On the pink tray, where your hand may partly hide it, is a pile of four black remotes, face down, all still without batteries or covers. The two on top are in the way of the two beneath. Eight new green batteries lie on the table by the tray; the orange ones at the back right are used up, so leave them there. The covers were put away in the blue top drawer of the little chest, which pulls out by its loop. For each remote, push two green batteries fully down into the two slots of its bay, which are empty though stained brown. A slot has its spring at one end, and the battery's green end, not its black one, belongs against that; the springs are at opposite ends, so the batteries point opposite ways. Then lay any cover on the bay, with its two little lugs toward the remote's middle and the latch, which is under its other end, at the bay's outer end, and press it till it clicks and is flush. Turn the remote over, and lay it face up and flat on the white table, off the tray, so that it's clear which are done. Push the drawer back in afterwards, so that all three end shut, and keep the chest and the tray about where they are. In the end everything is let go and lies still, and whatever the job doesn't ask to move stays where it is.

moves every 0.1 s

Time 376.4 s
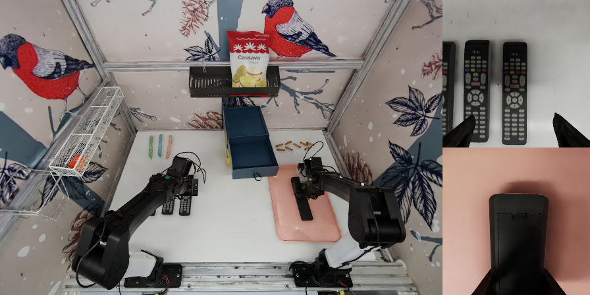C550 R589719362499596528600499505048 L459697356500589546600500502087

R498471498500500503490 L510488489500500490506
R497457499501500504490 L514483485499500486500
R492448495504501509490 L517481481499501483500
R487446488504501513490 L518482478498501482500
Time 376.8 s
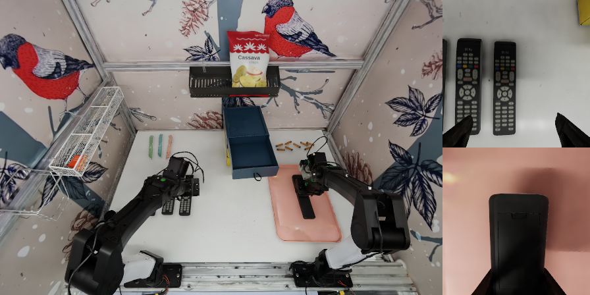C550 R588710361494596527600505504048 L463692353510587548599488501090

R487461485502501512490 L515487482497501486500
R483466480500500514490 L515489481497501486500
R480467477500501517490 L516490480496501485500
R481467480502501516490 L514490482497500486500
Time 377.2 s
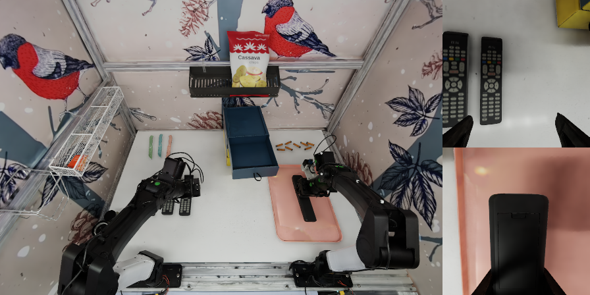C550 R584701354482595526598518504048 L467686349522585549597474501090

R479463479503501518490 L515488481497500485500
R476463477502501520490 L516490480496501484500
R478468478501501519490 L515492481496501486500
R476465477501501520490 L516490480497501485500
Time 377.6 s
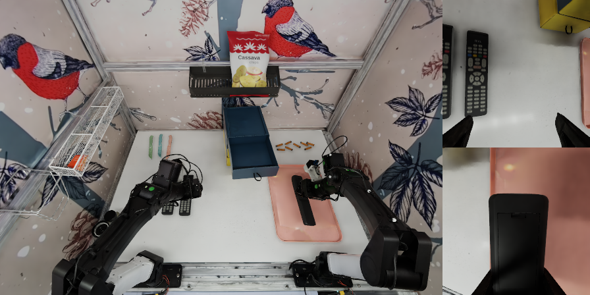C550 R580694349469591527595532504048 L470682345532581549593463501090

R474463476501501522490 L517488479497501484500
R476466479501501520490 L516490481497502486500
R474462479501501521490 L517488481497502485500
R472460479501500522490 L518488481496502484500
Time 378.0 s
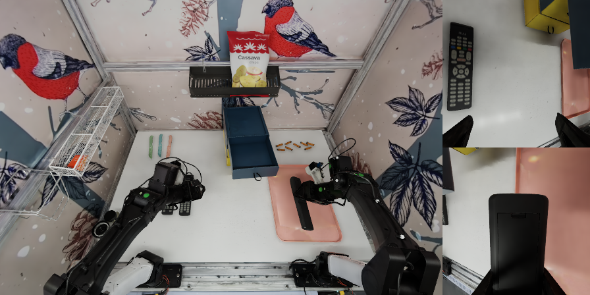C550 R574685341452584526587550502048 L474677340544575549586449501090

R475462482501500520490 L516490482497502486500
R473458483502501521490 L517488481497502485500
R472455482502501522490 L518487481497502484500
R474458484502501520490 L516488484498502485500
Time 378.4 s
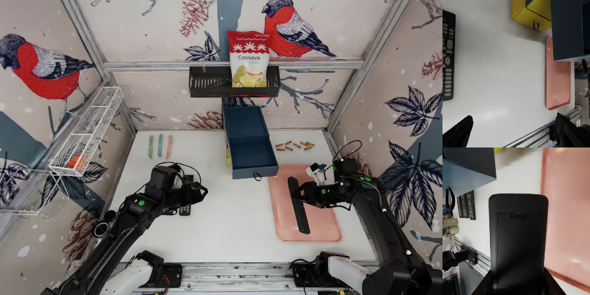C550 R568677336438574527577564500048 L478673335554569548579438501090

R472456484502500522490 L517485484498502484500
R470454484502500523490 L518483485499502483500
R473458485502500521490 L518484486499502485500
R469455485502499523490 L518482486500502484500
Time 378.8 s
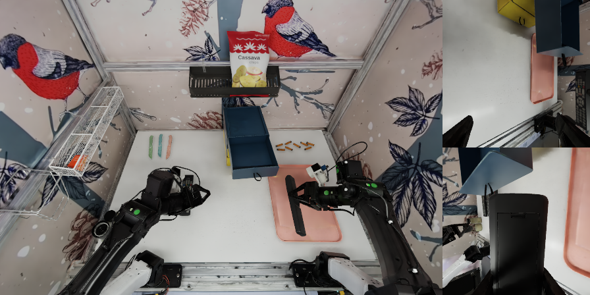C550 R561668332427563528565576499048 L481669331563562547570428501090

R467453486502499524490 L519481485500501483500
R471460490502499521490 L516484488500501485500
R469461495503500522490 L518481487500501483500
R467464499502500524490 L519478487500501481500
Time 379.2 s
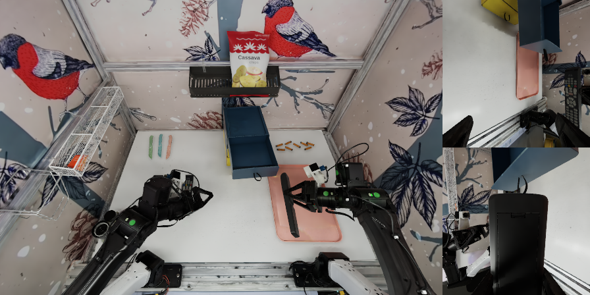C550 R553659328417549528550586498048 L485664326571552547559419500090

R465467503502500524490 L522475483500502479500
R466466509504500523490 L522473483500501478500
R468465513505501521490 L522470483500501477500
R468465515506501521490 L520469485500499477500
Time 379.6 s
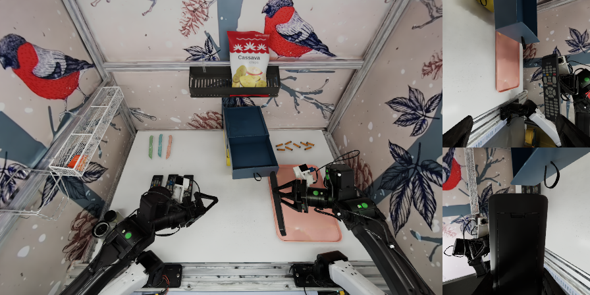C550 R542656328409534525534594494048 L492658319582538544542409499090

R469465516507502520490 L520470489500498477500
R470465518509503520490 L519470490500497477500
R470467518509504519490 L519472495501497477500
R472470517510505517490 L517473500501496478500
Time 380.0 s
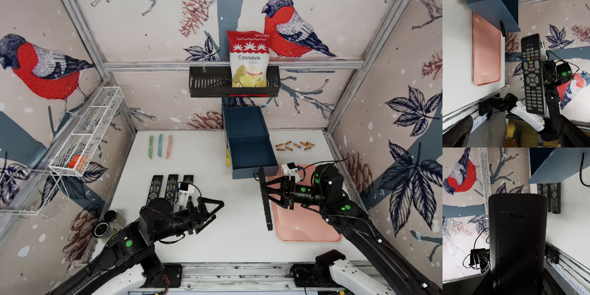C550 R532654331405522524520597491048 L498653313588523541525403500090

R476471514510505516490 L514476504502496481500
R481471513511505514490 L512478506502496483500
R485472511511505513490 L511481507502497485500
R487473508511505512490 L510486507502498488500
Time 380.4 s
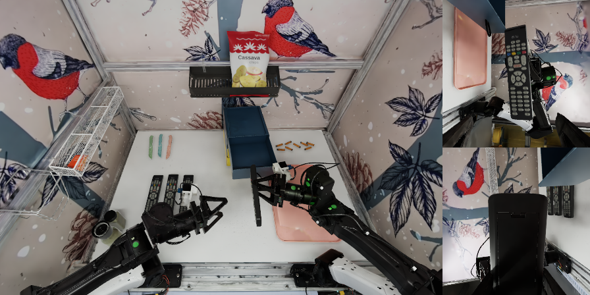C550 R525653334404515525513599491048 L502650314589511544512401501090

R489475506510504511490 L509488506502499490500
R491476505510503510490 L508488504502499490500
R492476505509503510490 L508489503502500491500
R492478504509503509490 L508491503502500491500
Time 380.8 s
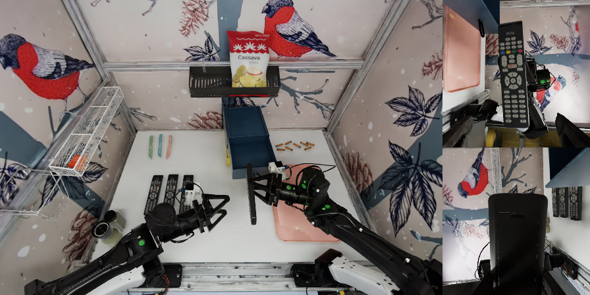C550 R522653335404511526509599492048 L504649316589506544506400501090

R493478503509503509490 L507491503502500492500
R496478502509503508490 L505492501502500494500
R498477502509503508490 L503491500503500495500
R500477501509502507490 L502492499503500496500
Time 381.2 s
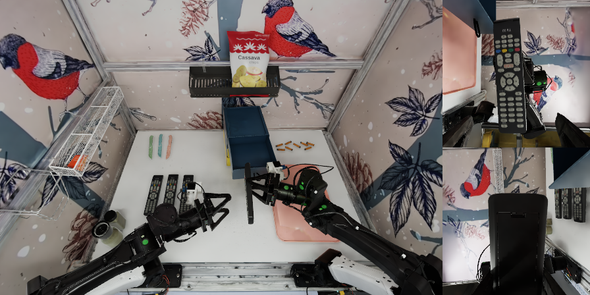C550 R521653335404509527507599492048 L505648316589503545503400500090

R500478500508502506490 L501494500502500496500
R500480500508502506490 L501496500502501497500
R500480500508502506490 L501497500
R500481499507501506490 L501498500
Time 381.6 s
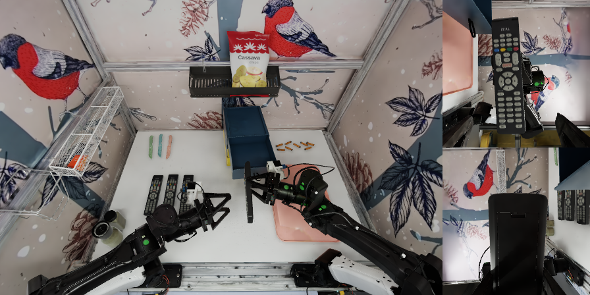C550 R520651336404506528505600494048 L505647316589500545501400499090

R501484499506501505490
R501487499505501503490
R501492499503500502490
R500496500
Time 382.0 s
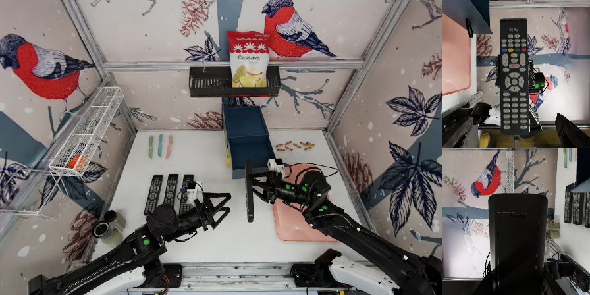C550 R521648335404501529501600499048 L505646316590499545500400498090

R500500500
hold
hold
hold
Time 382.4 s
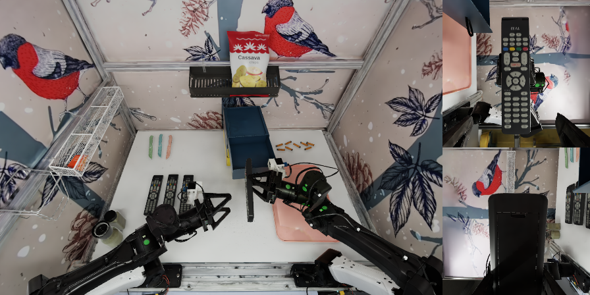C550 R521647335404501529501600500048 L505647316590499544500400498090

L503500503
L507500504
L516499509
L522495511
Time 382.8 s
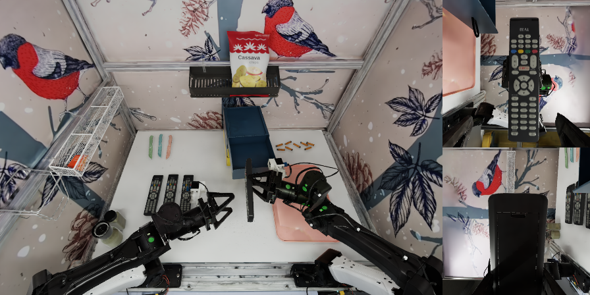C550 R521647335404501529501600500048 L509650318590504544504400501090

L524489512501499497500
L521480511503499495500
L514472507504499493500
L511469506505498492500
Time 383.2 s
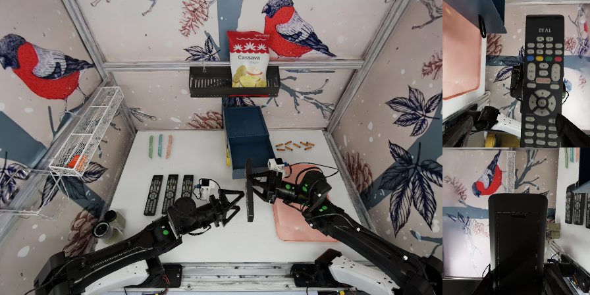C550 R521647335404501529501600500048 L515653322590507543506400503090

L511472505504499493500
L512477505503499495500
L508480504503499495500
L508481503503499495500
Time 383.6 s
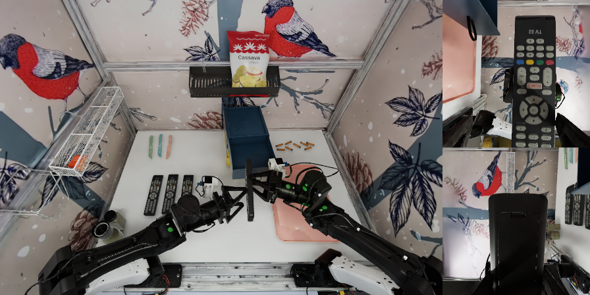C550 R521648336404501529501600499048 L518652324590505544504400502090

L509482502503499496500
L510482503502499496500
L510481503503499496500
L507481503503499496500
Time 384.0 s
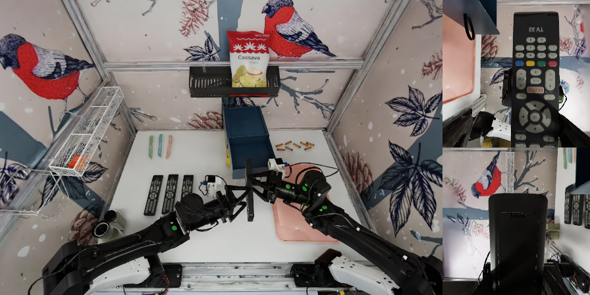C550 R521648336404502529501600499048 L520652324590505544505400502090

L505481501503499496500
L503481501503499496500
L502482500503499496500
L502482500502499496500
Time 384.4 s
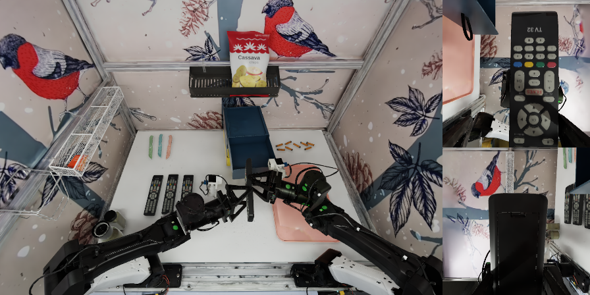C550 R521648336404502529501600499048 L521651325590504544504400501090

L502483500502499497500
L502485500502500497500
L501491500
L500499500
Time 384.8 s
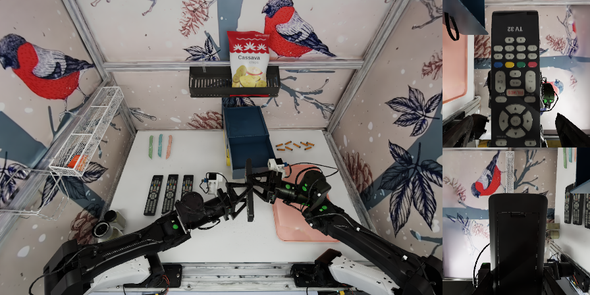C550 R521648336404502529501600499048 L521647325590501544501400499090

hold
L500501500500500500460
L500501500500500500460
L500501500500500500460
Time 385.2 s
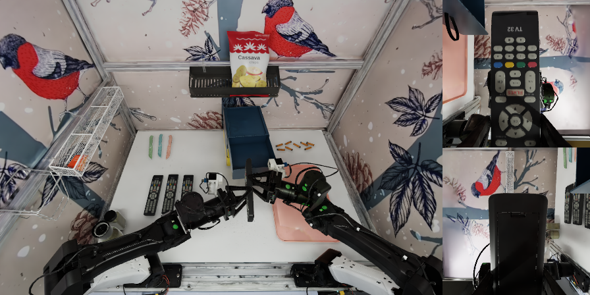C550 R521648336404502529501600499048 L521647325590500544501400499050

L500501500500500500479
L500501500500500500483
L500501500500500500483
L500501500500500500483
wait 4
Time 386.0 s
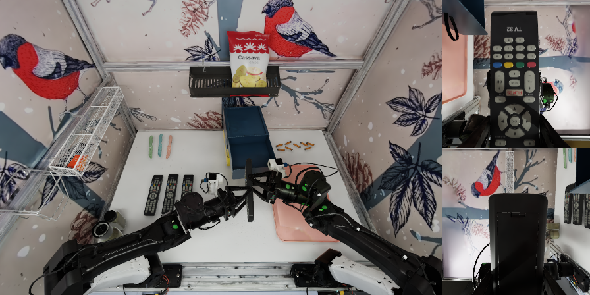C550 R521648336404502529501600499048 L521647325590500544501400499048

R500499500501501500528
R500499500501501500528
R500499500501501500521
hold
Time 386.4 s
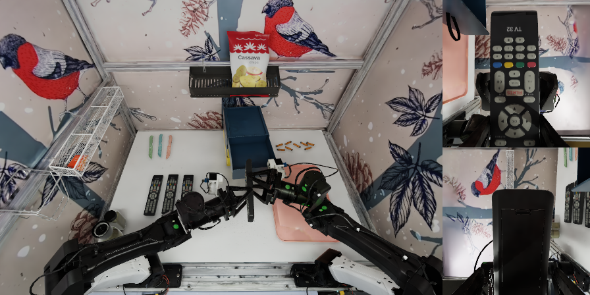C550 R520648335404501529501600499074 L522648325590501544501400500048

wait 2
R509501499501501498500
R517501496502501497500
R528503493503501494500 L499498500
R533508491502501491500 L499498500
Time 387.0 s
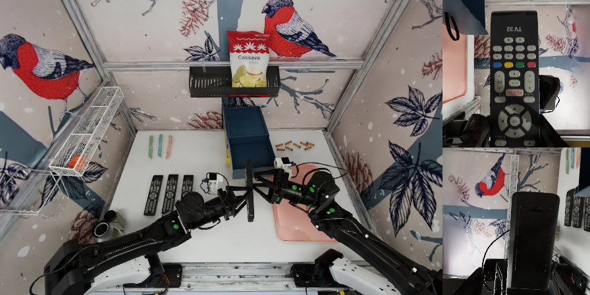C550 R525645334405500531501600504074 L522647325590500544501400499048

R535513490503501487500 L487500500500500504490
R534518488502500484500 L475500500500500507490
R529519489502499483460 L463503501500500512490
R524519490502499483460 L458510501500500517490
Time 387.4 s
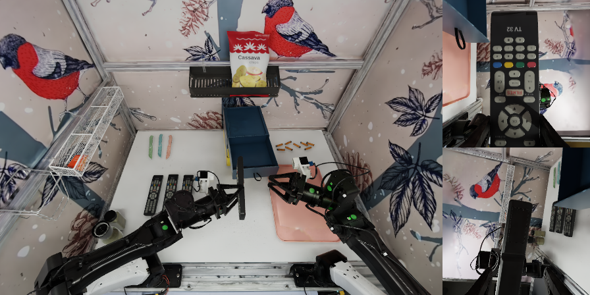C550 R538644333408509538515598514046 L513645326588503547504400498048

R517520490500498485460 L466517500498502519490
R519520491501499484465 L473528502498504524490
R523518491502500483474 L479534506498505527490
R518515492501499487496 L487527503498505521490
